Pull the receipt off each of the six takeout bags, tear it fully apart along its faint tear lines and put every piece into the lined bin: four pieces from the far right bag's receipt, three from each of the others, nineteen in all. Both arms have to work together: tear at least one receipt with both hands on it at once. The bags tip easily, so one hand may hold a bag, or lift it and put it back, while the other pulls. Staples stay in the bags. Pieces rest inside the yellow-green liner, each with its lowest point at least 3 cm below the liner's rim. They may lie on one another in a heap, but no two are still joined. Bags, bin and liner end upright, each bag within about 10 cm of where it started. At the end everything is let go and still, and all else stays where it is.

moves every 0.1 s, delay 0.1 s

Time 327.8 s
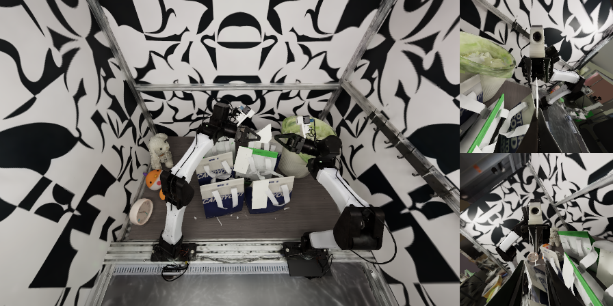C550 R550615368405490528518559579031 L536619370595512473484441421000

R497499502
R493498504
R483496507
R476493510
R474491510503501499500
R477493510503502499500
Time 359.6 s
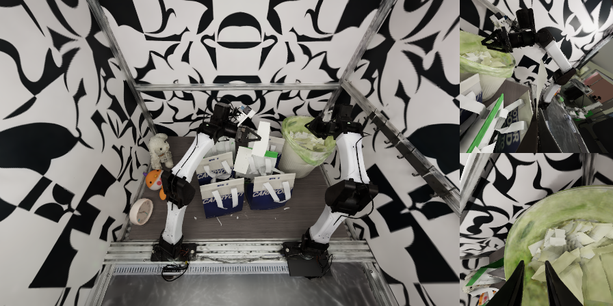C550 R602635406481563576579556474031 L537619369595512472484441421000

R431461497533478519500
R430473496531472520500
R430479490529469519500
R430478472530465517500
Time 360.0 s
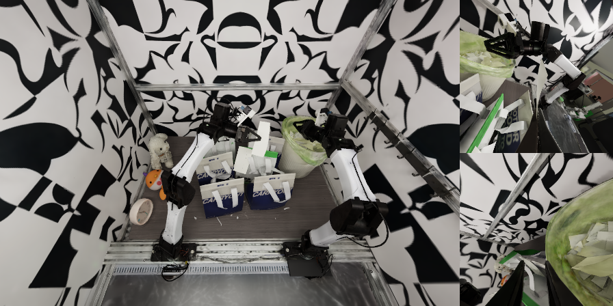C550 R579629400452533581568573511031 L537619369595512472484441421000

R429474454532462516500
R434477436532460513500
R439481427531460510500
R449490420528462507500
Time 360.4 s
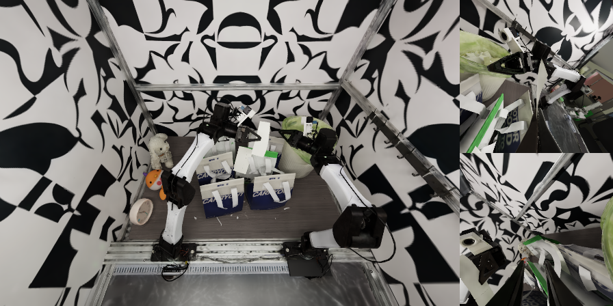C550 R559628384423506563546574549031 L537619369595512472484441421000

R455498415526463504500
R468501429521470502500
R478500445517477501500
R488497468511486501500
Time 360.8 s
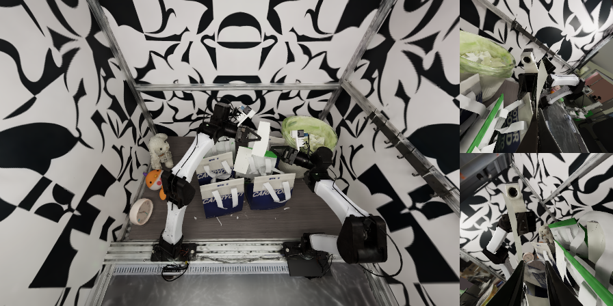C550 R548630362407493535523563574031 L537619369595512472484441421000

R493499483506492500500
R496500492503496500500
R497503496
R498504499
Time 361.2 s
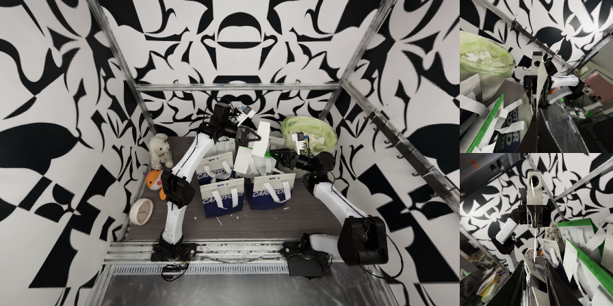C550 R547628358405490529519557580031 L537619369595512472484441421000

R498505500
R498506500
R499506501
R499505502
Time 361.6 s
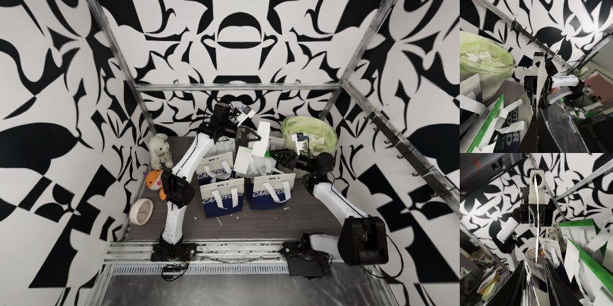C550 R546629357405490528518557580031 L537619369595512472484441421000

R500502503
R500502502
R500502503
R500501502
hold
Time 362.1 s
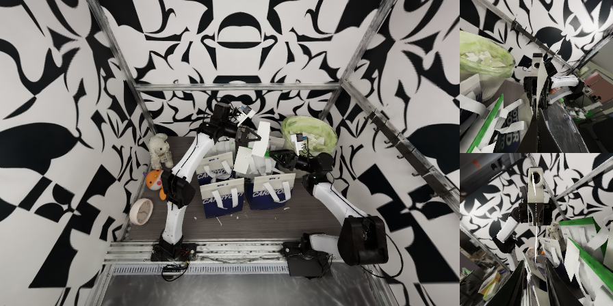C550 R546629358405491528518558580031 L537619369595512472484441421000

hold
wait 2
R496499501
R492499502
R482498506
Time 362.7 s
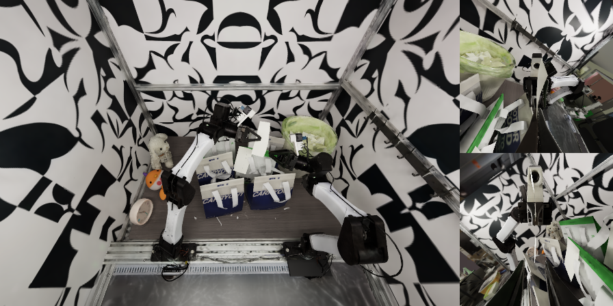C550 R545630357404491527517559579031 L537619369595512472484441421000

R476496510
R474494513
R476493515501504500500
R485494514502505500500
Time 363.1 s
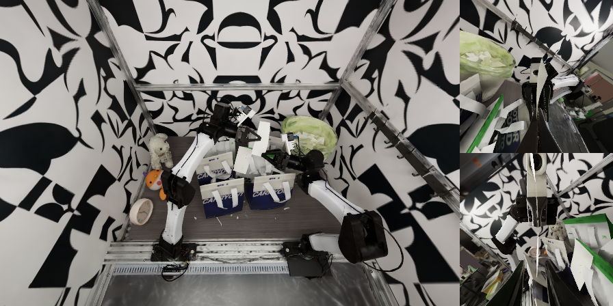C550 R536630358403491525515560579031 L537619369595512472484441421000

R493494511502505500500
R499495508502504500468
R501494506502503500468
R501493505503502500487
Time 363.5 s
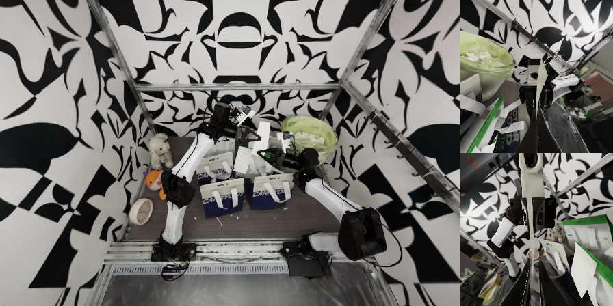C550 R533630360404491527516560579000 L537619370595513473485441421000

R501494505502503500500
R501494505502502500500
R501494505
R502498502 L500496502499500498500
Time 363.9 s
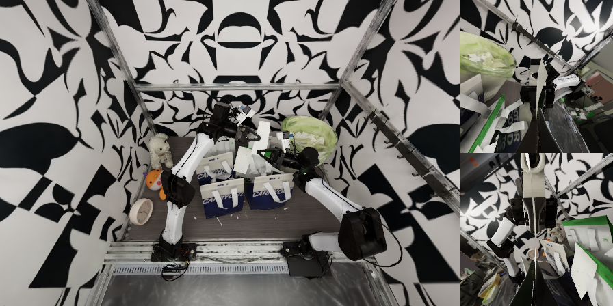C550 R533630360404492527517559579000 L536618370596512473485442420000

R502501499 L501492505498499497500
R503510493 L503482512498497494500
R503518486 L505472518498495492500
R502524482 L505470519499494492500
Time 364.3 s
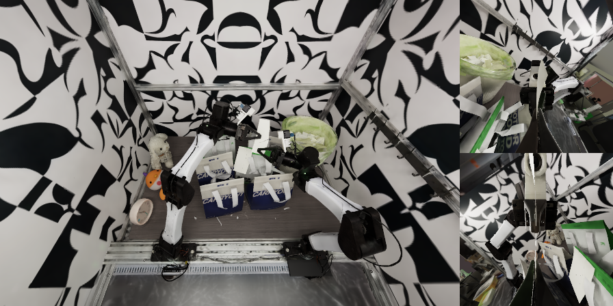C550 R534628361406488531520556581000 L537616371596508472483439423000

R500530480496497499500 L503470520501493492500
R502519494496500498500 L503481517501494495500
R506503505497503499500 L502492515500494497500
R519493530494512498500 L503501515499495499500
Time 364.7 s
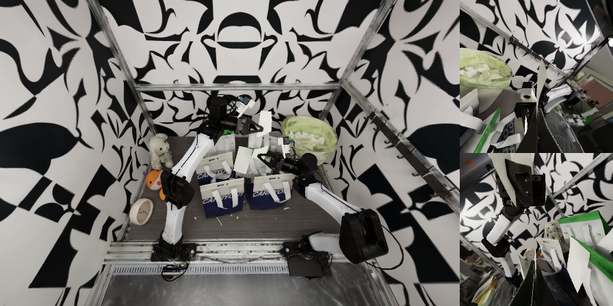C550 R535635359406492532521560577000 L538607372596502474480442421000

R529487551490520497500 L503509516498495500500
R543488567486527495500 L503511516498495501500
R550497571481530493500 L503511516498495501500
R561508566476533491500 L503512515498495501500
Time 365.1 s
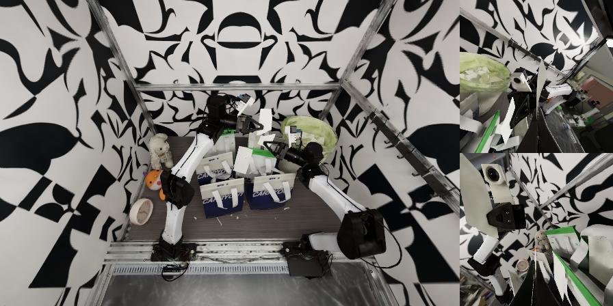C550 R543627375414495551537563568000 L537605372597502475480443420000

R569514561473534490500 L504511513498496501500
R577518548471535489500 L504511509498498501500
R582522539470534489500 L503509506
R584528523469533488500 L502505502
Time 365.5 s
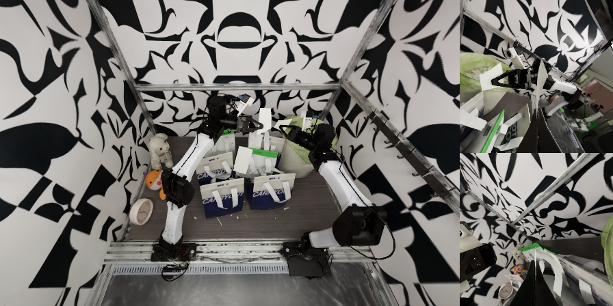C550 R565623395439514578562570536000 L538607376598502478483442421000

R584532511468531488500
R572546504468526488500
R561557503468520488500
R545572504470513489500
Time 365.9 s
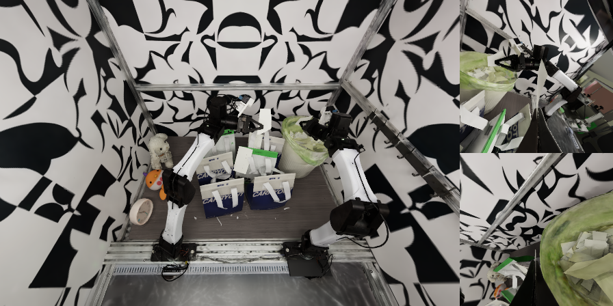C550 R591627403471540587576565495000 L538608376598502479484441421000

R536578507471509490500
R524564503478505492500
R517544502485502494500
R509519498493500497500
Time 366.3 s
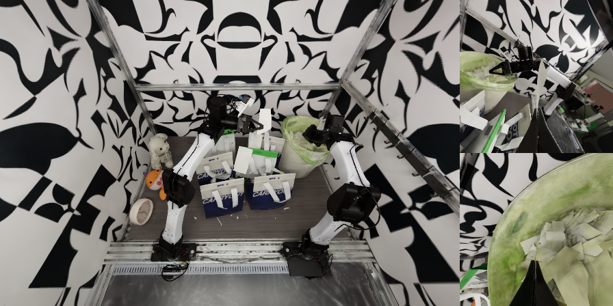C550 R603651406486568572580551468000 L538608376598502479484441421000

R505504499
R502499499
hold
hold
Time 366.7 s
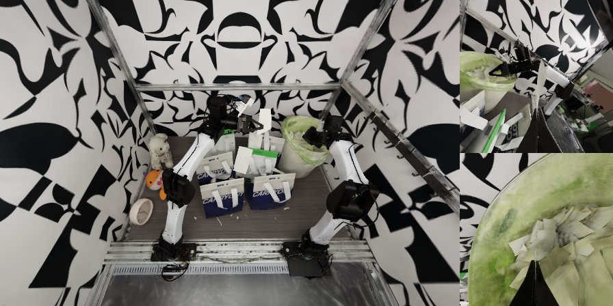C550 R604652406488569571581548467000 L538608376598502479484441421000

hold
hold
hold
R497500500
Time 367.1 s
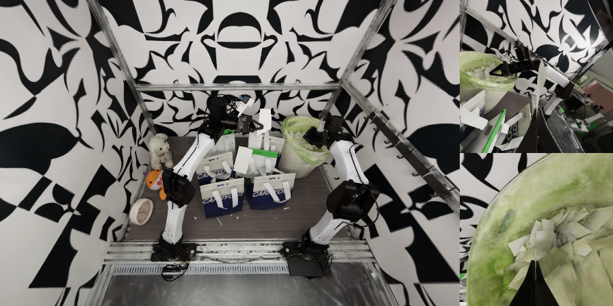C550 R605652406488569571581548467000 L538609376598502479484441421000

R497500500
hold
hold
hold
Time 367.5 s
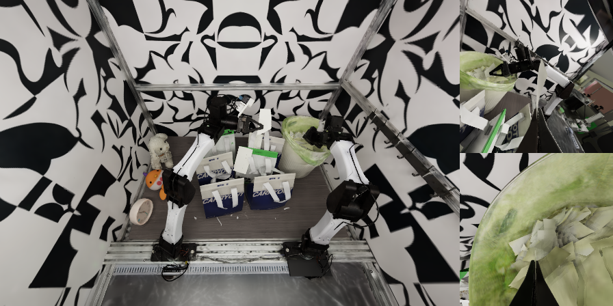C550 R604652406487569571581549468000 L538609376598502479484441421000

hold
hold
R500501500500500499532
R500501500500500499532
R500501500500500500521
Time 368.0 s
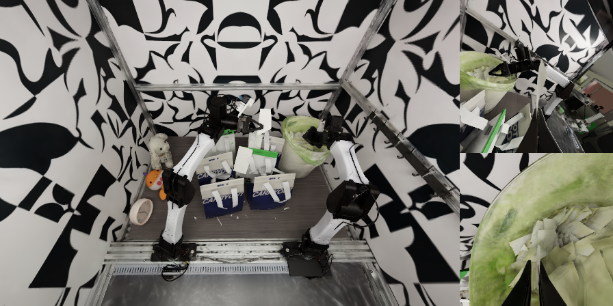C550 R604652405487569571581549468021 L538609376598502479484441421000

hold
hold
hold
R499498500
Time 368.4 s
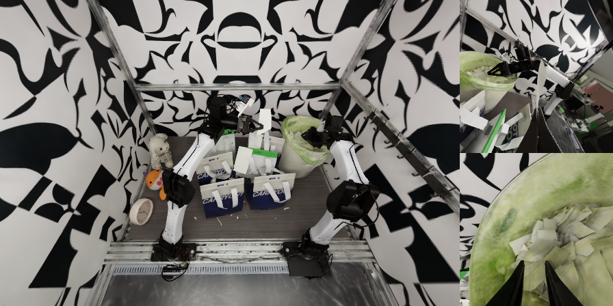C550 R604652405487569571581549468031 L538609376598502479484441421000

R498496499501500500500
R490479495507499503500
R483462490513497506500
R470441486520494511500
R459421484527491514500
R447417491531484517500
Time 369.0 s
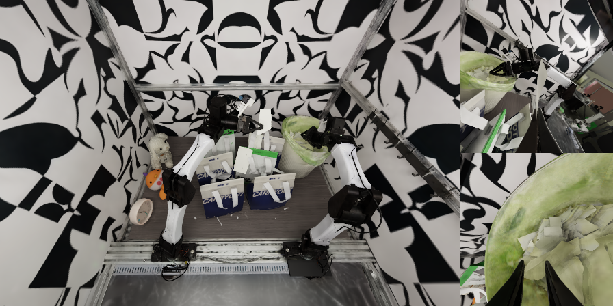C550 R600645403481562576579556474031 L538609376598502479484441421000

R440425498531478519500
R438437500529473520500
R437445497527470519500
R435445485526467517500
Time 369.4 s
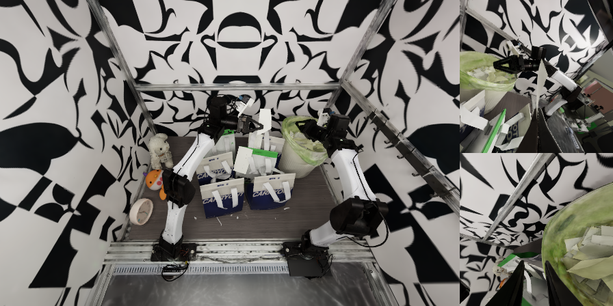C550 R582626402454531583568573510031 L538609376598502479484441421000

R435439475528465515500
R436441461528462513500
R439444450528460510500
R444452439527459506500
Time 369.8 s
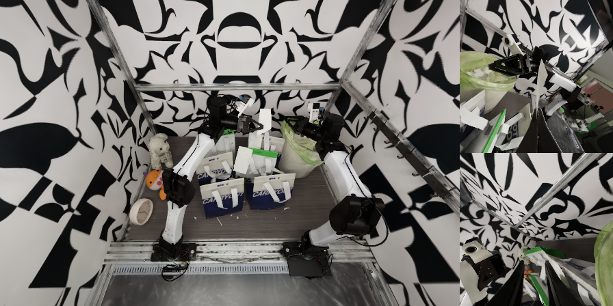C550 R566616398429508570550575542031 L538609376598502479484441421000

R449457432526460503500
R461467439522467501500
R472475448518474500500
R485482464512484499500
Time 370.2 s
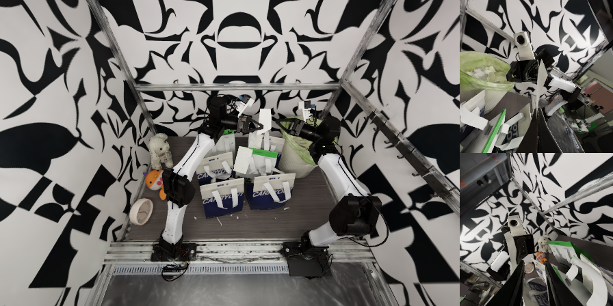C550 R552608384408493539526565571031 L538609376598502479484441421000

R492487476507491500500
R496490484504495500500
R497492488502497500500
R497494491
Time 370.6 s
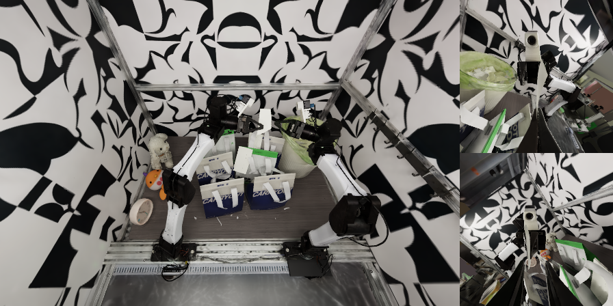C550 R550605379405491530519559579031 L538609376598502479484441421000

R497494492
R498494493
R499496495
R500499498
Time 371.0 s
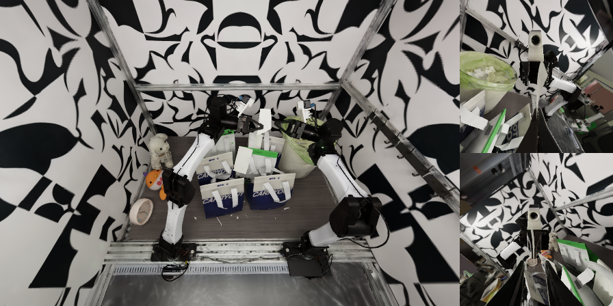C550 R549603376404491528518558580031 L538609376598502479484441421000

hold
R500502502
R500502502
R500502502
R500502502
R500502502
R500502502
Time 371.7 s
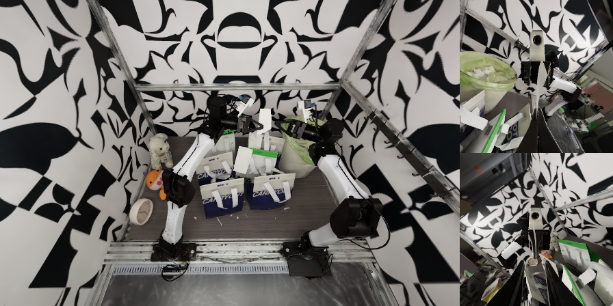C550 R549603376404491528518558580031 L538608376598502479484441421000

R500501502
hold
hold
hold
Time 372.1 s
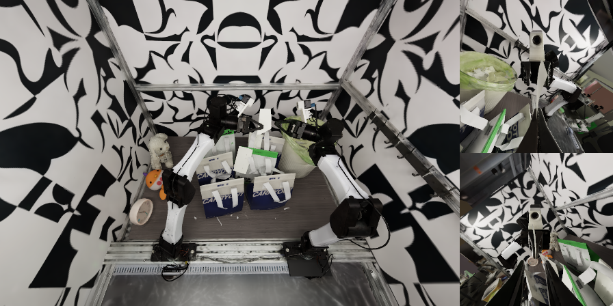C550 R549604376404491528518558579031 L538608376598502479484441421000

R496500502
R493500503
R484499505
R478496509
R476494512
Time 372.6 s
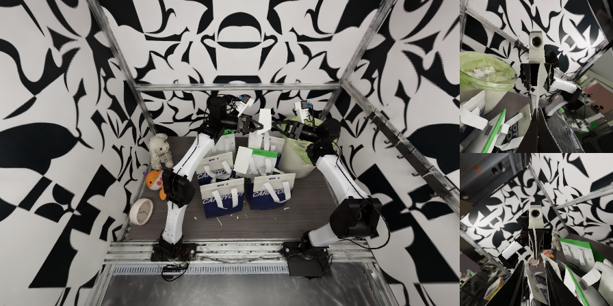C550 R545604375404491526516560579031 L538608376598502479484441421000

R479494514502504500500
R488496513501504500500
R495497511501504500500
R500497509502504500468
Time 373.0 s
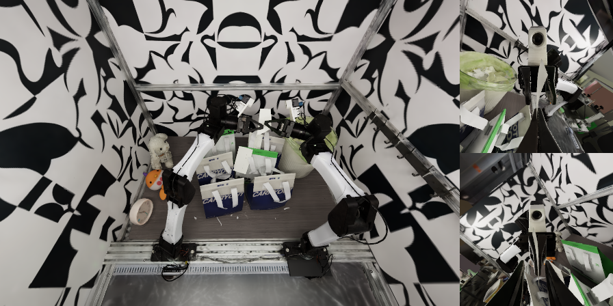C550 R538604377404491526516560579031 L538608376598502479484441421000

R501496507502503501468
R501495505503502501487
R501495505
R501495505
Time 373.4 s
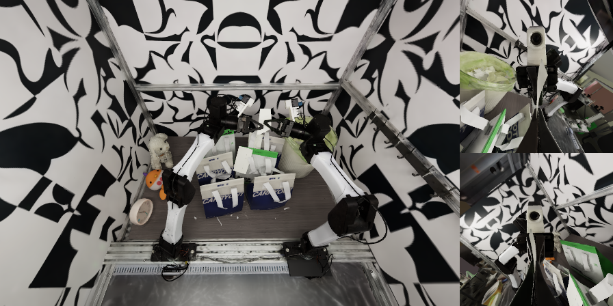C550 R538604378404492527517560578000 L538608376598502479484441421000

R501495505
R501495504 L500500500500500500522
R502495503 L500500500500500500522
R502496502 L500500500500500500516
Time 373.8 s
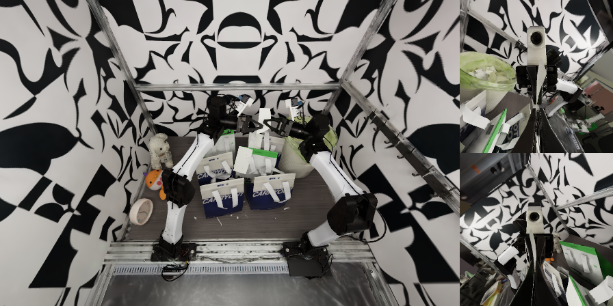C550 R538603379405491528518559579000 L538608377598502479485441421022

R501498499
hold
R500501498
R505500497
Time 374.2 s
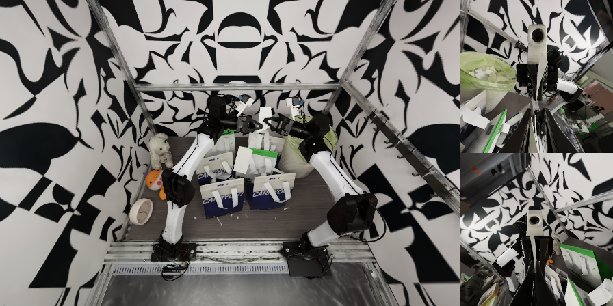C550 R538603379405490529518558579000 L538608377598502479485441421022

R510499495
R522499501496504499500
R534499508494509500500
R541502521489518499500
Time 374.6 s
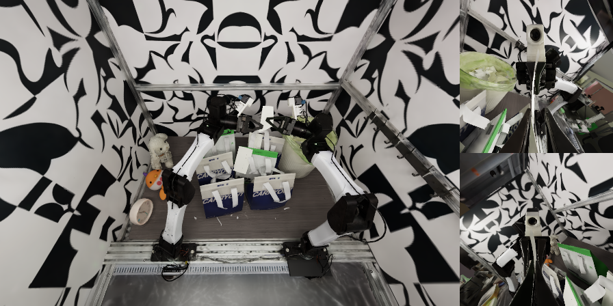C550 R543603382406491533521560577001 L538609377598502480485441421022

R545504532485526499500
R550512540481533497500 L492503501501499501500
R552520540479535496500 L484507503502497502500
R556531534477536493500 L465518505504493506500
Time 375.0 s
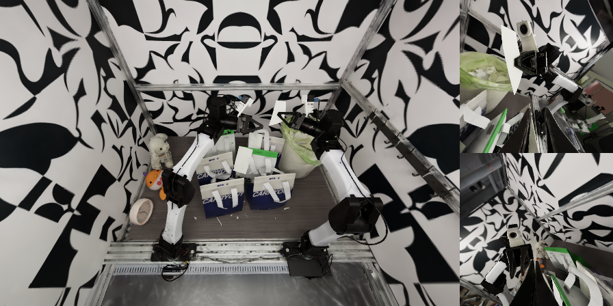C550 R556603391417496555538568562001 L538609377598502480485441420023

R561538529476536490500 L449528508505489510500
R563544519474535487500 L436536503506487513500
R564547511474533485500 L432543495506488515500
R563553502472530483500 L433549480505490517500
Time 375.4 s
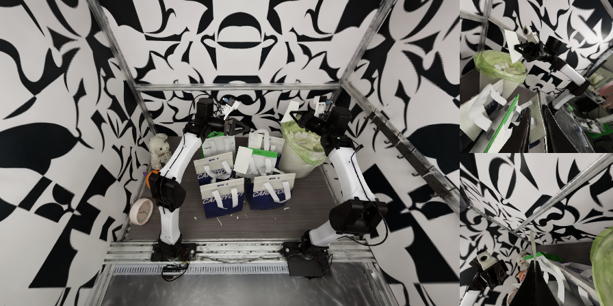C550 R576610401446518582562574525001 L518615378599512493501447415023

R562559496471528483500 L434551469504493518500
R556568497470522483500 L437549457503496517500
R549575500470518484500 L441544448502499516500
R540578505472512485500 L456535452500501512500
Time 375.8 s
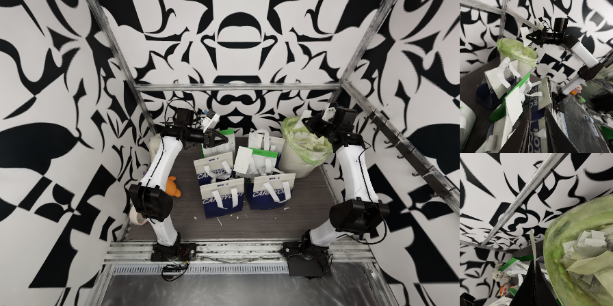C550 R594625402473546585575565489001 L497626368596527503516455412023

R533577507474508487500 L470527460498503509500
R524559503481504489500 L486519475497503506500
R518540500487502492500 L493516486495502504500
R510519497493500494500 L497512493494501503500
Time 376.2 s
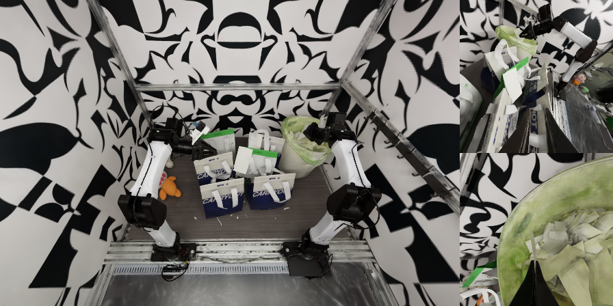C550 R602646406485566573579553469001 L490630359594533503517459410023

R505508496497499496500 L497509496494500502500
R502504497498498498500 L498508498495500501500
R500503497 L498507498495500501500
R500503497 L498506499495500501500
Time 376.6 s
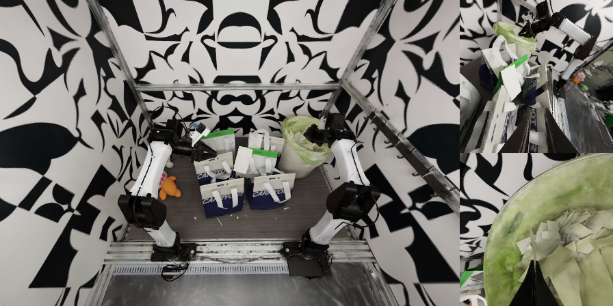C550 R603647405487568572580550467001 L490631358594534502517459411023

R500503498 L499505500496500501500
R500503498 L499504502497500500500
R499502499 L500504503
R498502499 L500503504
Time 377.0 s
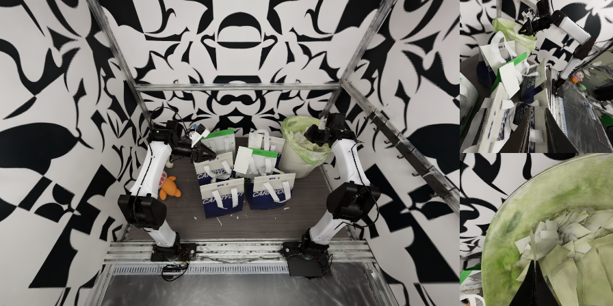C550 R604648405487569572581549467001 L489631357594535501517456412023

L501502503
L501501502
hold
hold
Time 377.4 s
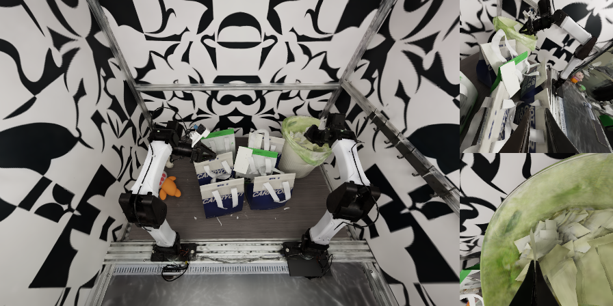C550 R604648405487569571581549468001 L489632358594535500517455412023

hold
R499501500500500500532
R499500500500500500532
R500501500500500500521
hold
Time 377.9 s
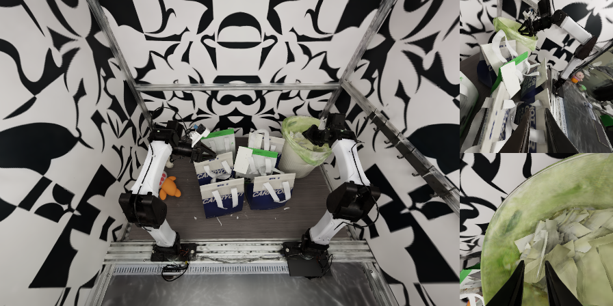C550 R604648405487569571581549468031 L489632358594535501517456412023

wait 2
R498499500
R497496499501500501500
R488482493505499503500
R479468488509498505500
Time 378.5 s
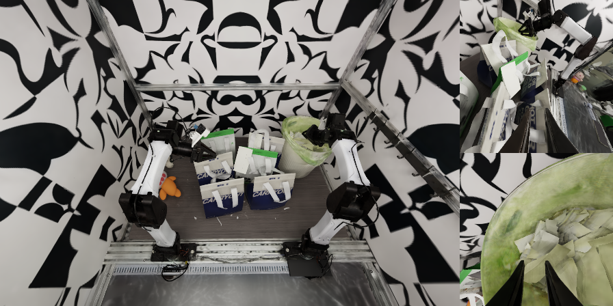C550 R604648405487569571581549468031 L489632358594535501517455412023

R465449478515496507500
R454431471520494508500
R451437473520487504500
R453452478516481499500
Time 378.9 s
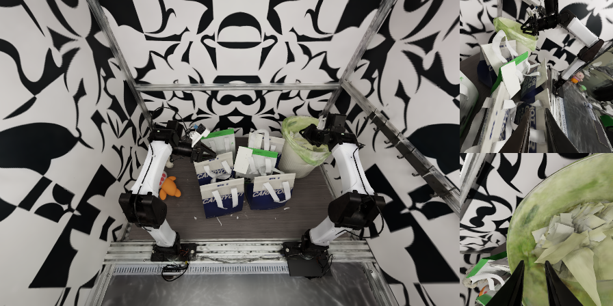C550 R594637399480560577580556477031 L489632358594535501517455412023

R458483488509474492500
R459506493504469485500
R458514493503464482500
R457515492504461480500
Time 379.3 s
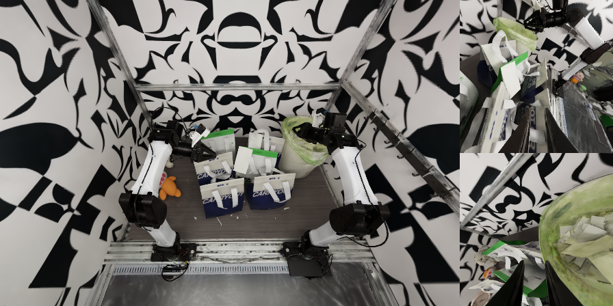C550 R581631395465555576586551503031 L489632358594535501517455412023

R456514488506458481500
R456512485508457482500
R457510482510457485500
R458510480511457487500
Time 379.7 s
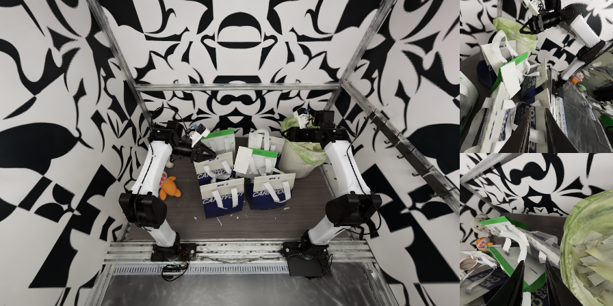C550 R567637393446560559584532544031 L489632358594535501517455412023

R458509477513456489505
R457508476514455491505
R457506474516455494500
R458505472516455497500
